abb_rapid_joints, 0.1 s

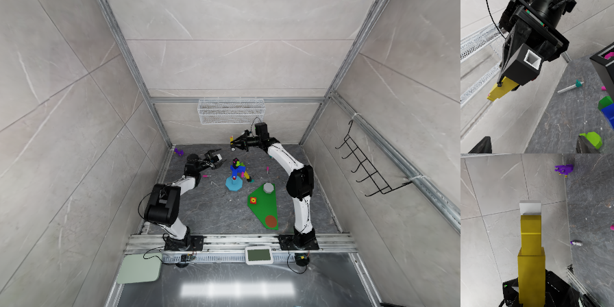R joints 22 125 117 -21 -56 72, 477 40 298, 14 95 -27, -16 -25 -96, 17. L joints -10 94 47 48 47 37, 412 108 264, 55 -84 2, -66 -44 -60, 67. Camera -122 65 910, 65 -1 -76, -1 -100 0
T_ROB_R: MoveAbsJ [22.5,124.9,117.1,-21.1,-56.0,72.5], vmax, fine, tool0;
T_ROB_R: g_MoveTo 16.9;
T_ROB_L: MoveAbsJ [-9.9,93.9,46.9,47.6,47.1,37.3], vmax, fine, tool0;
T_ROB_L: g_MoveTo 67.2;

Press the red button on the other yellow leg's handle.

T_ROB_R: g_MoveTo 0.0;
T_ROB_L: MoveAbsJ [-10.0,98.0,49.5,56.2,50.8,46.6], vmax, fine, tool0;
T_ROB_L: g_MoveTo 67.6;
